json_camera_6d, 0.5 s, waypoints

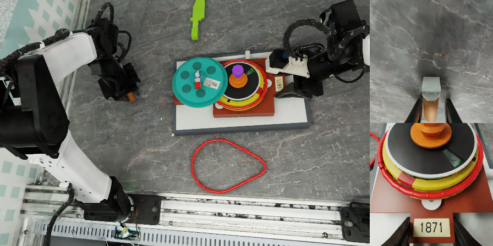R 238 -95 694, -55 24 80, 4 -95 32, 50. L -157 -82 812, 22 36 91, 88 -48 -2, 25. Camera 712, -20 -31 -93
{"right": {"position": [0.238, -0.095, 0.694], "rotation": [-0.832, -0.210, -0.513, 0.042, -0.947, 0.319], "gripper": 0.050}, "left": {"position": [-0.157, -0.082, 0.812], "rotation": [-0.428, -0.799, 0.423, 0.877, -0.480, -0.018], "gripper": 0.025}}

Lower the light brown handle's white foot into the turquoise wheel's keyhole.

{"right": {"position": [0.238, -0.095, 0.694], "rotation": [-0.832, -0.212, -0.513, 0.043, -0.946, 0.320], "gripper": 0.009}, "left": {"position": [-0.165, -0.100, 0.806], "rotation": [-0.502, -0.860, -0.091, 0.865, -0.502, -0.026], "gripper": 0.025}}
